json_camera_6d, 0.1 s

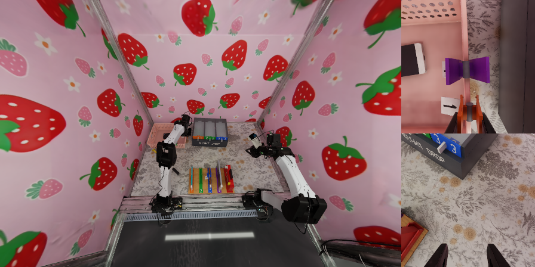R 349 113 799, -34 6 94, 85 -40 34, 45. L -133 7 999, -4 27 96, 100 6 2, 22. Camera 893, 0 -63 -77
{"right": {"position": [0.349, 0.113, 0.799], "rotation": [-0.396, -0.914, -0.089, 0.851, -0.402, 0.338], "gripper": 0.045}, "left": {"position": [-0.133, 0.007, 0.999], "rotation": [0.052, -0.962, 0.267, 0.998, 0.060, 0.024], "gripper": 0.022}}

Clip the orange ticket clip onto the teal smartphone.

{"right": {"position": [0.349, 0.113, 0.799], "rotation": [-0.397, -0.914, -0.091, 0.851, -0.403, 0.337], "gripper": 0.046}, "left": {"position": [-0.132, -0.006, 0.980], "rotation": [0.047, -0.974, 0.223, 0.998, 0.053, 0.020], "gripper": 0.015}}
